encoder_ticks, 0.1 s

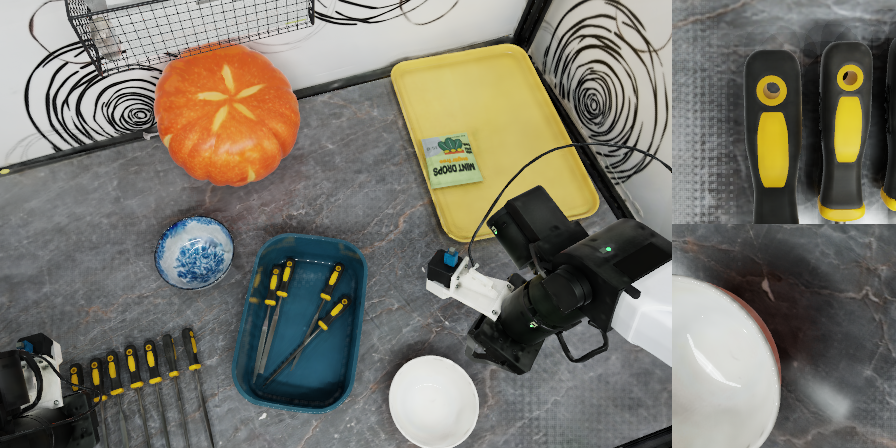R joints 10 80 57 -65 -18 -23, 220 -213 121, -1 31 -95, 55 -79 -26, 25. L joints 2 92 45 -26 1 2, 311 311 29, 29 0 -96, -2 -100 0, 5. Camera 148 -3 754, 41 -13 -90, -31 -95 0
2163,2954,2694,1312,1849,1781,25,2067,3096,2557,1748,2057,2069,5

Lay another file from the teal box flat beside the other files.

2163,2954,2694,1312,1849,1781,26,2073,3106,2543,1783,2056,2070,0
